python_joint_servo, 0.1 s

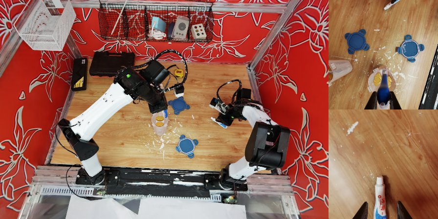R joints -9 94 57 -42 -21 -65, 321 -299 51, 25 33 -91, 83 -55 3, 39. L joints -47 103 116 -80 11 26, 256 -3 266, 14 -42 -90, -96 -29 -2, 15. Camera -112 -10 908, 48 1 -88, 4 -100 1
right.servo_j([-0.155, 1.637, 0.990, -0.733, -0.366, -1.130])
right.gripper.move(0.039)
left.servo_j([-0.817, 1.792, 2.024, -1.391, 0.195, 0.446])
left.gripper.move(0.015)

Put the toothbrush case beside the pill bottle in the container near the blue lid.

right.servo_j([-0.163, 1.648, 0.991, -0.750, -0.390, -1.123])
right.gripper.move(0.038)
left.servo_j([-0.816, 1.794, 2.019, -1.401, 0.204, 0.447])
left.gripper.move(0.000)
